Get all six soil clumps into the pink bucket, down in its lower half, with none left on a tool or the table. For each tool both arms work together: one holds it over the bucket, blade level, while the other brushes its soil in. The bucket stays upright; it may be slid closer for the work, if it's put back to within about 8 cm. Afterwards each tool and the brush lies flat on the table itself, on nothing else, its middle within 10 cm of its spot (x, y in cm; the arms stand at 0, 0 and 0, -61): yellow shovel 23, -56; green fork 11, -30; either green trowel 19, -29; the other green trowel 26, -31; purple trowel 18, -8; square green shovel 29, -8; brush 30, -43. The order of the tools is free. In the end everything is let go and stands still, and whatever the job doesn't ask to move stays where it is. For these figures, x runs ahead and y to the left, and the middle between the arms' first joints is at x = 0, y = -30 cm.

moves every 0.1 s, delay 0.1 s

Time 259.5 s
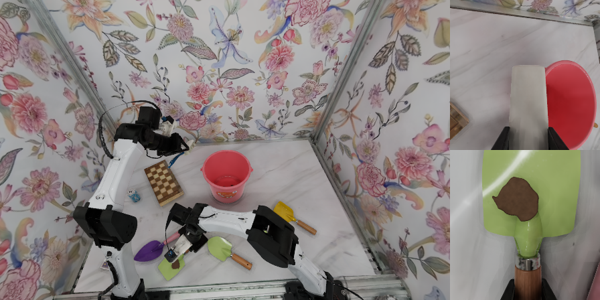C547 R457705307470594484429489569021 L455638382548576544587453487033

R497493498502503503490
R498496499502502503490
R499498499502501503490
R500498499502501502509
R500498499
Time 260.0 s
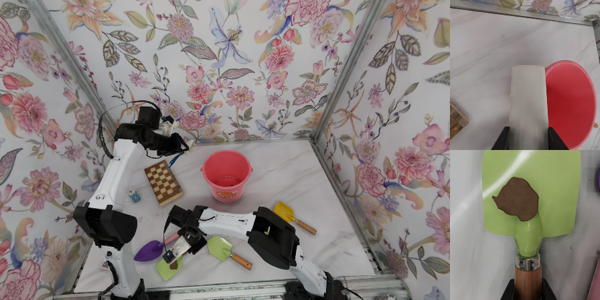C547 R456705307469594486431488571021 L455638382548576544587453487033

R501498499
R501498499
R501498499
R501498499501500502521
R501498499501500501521
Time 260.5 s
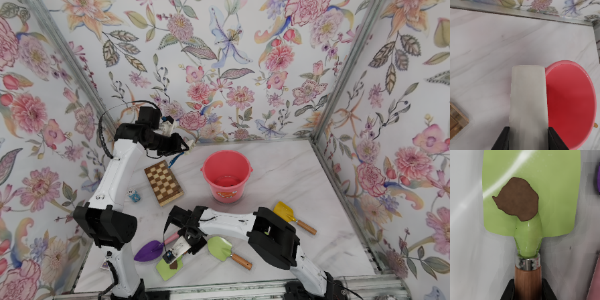C547 R456705307468594487432487572026 L455638382548576544587453487033

R502498498500500500513
R504499497
R504500496
R504500496
R504500497
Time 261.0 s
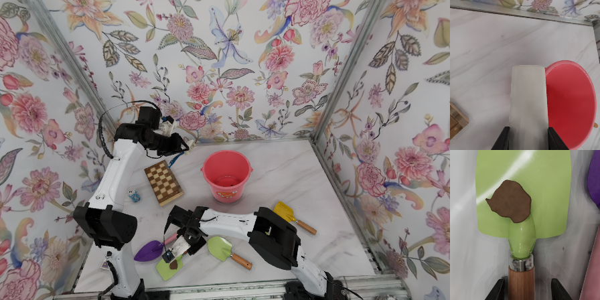C547 R455704307466593488432484572042 L455638382548576544587453487033

R503500498
R503500498
R503500498
R502500499
hold
hold
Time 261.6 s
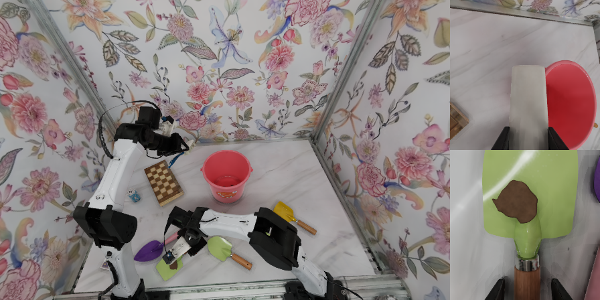C547 R456704306467593487432485572042 L455638382548576544587453487033

hold
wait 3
R499499501498499502500
R499498501495499504500
R499496500489499507500
R497495498483498510500
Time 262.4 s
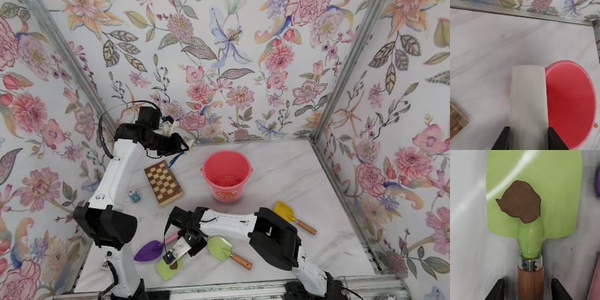C547 R456704306467593485432487572042 L455638382548576544587453487033

R496493499480498513500
R492491499478498516500
R489490498478497518500
R486490498478496519500
R485492498481496518500
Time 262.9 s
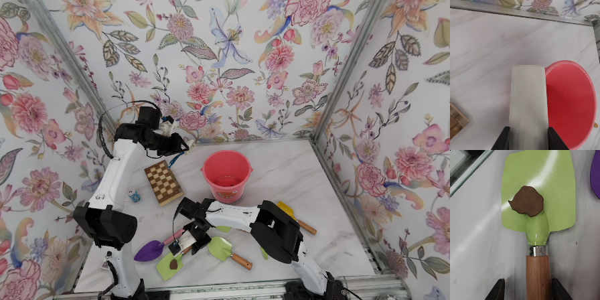C547 R459702305460584465433499574042 L455638382548576544587453487033

R485494499485497516500
R486493500491497513500
R486493502495498511500
R488496503497498510500
R488497505498498509500
